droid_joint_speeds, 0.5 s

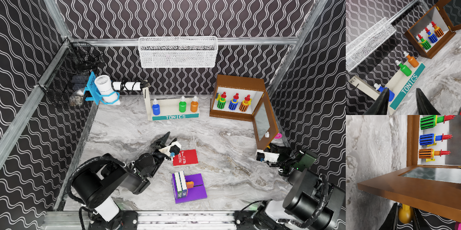R joints -41 78 21 23 -42 -108, 310 -423 92, 90 11 -43, 43 -6 90, 20. L joints -43 94 17 81 -11 42, 311 64 179, 85 -52 6, -35 -66 -67, 41. Camera -122 51 888, 62 1 -78, 0 -100 -1

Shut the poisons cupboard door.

[0.41, -0.17, -0.25, 0.31, 0.30, 0.48, 0.85, 0.00, 0.00, 0.00, 0.00, 0.00, 0.00, 0.57]
